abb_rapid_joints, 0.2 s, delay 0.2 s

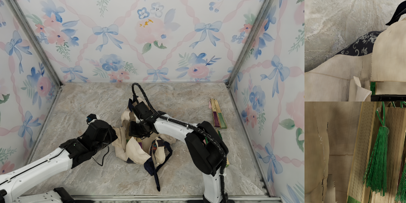R joints 42 112 79 -27 -17 42, 320 47 75, 16 54 -83, 12 -84 -52, 0. L joints -38 67 41 -16 -17 -61, 292 130 145, 73 -23 -65, 25 -79 56, 2. Camera -122 -52 876, 63 0 -77, 0 -100 0
T_ROB_R: MoveAbsJ [41.7,111.5,79.0,-27.2,-16.7,42.2], vmax, fine, tool0;
T_ROB_R: g_MoveTo 0.0;
T_ROB_L: MoveAbsJ [-38.3,66.8,40.7,-15.5,-17.1,-61.0], vmax, fine, tool0;
T_ROB_L: g_MoveTo 2.3;

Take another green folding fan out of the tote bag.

T_ROB_R: MoveAbsJ [41.8,111.6,79.6,-27.6,-16.9,41.8], vmax, fine, tool0;
T_ROB_L: g_MoveTo 0.0;
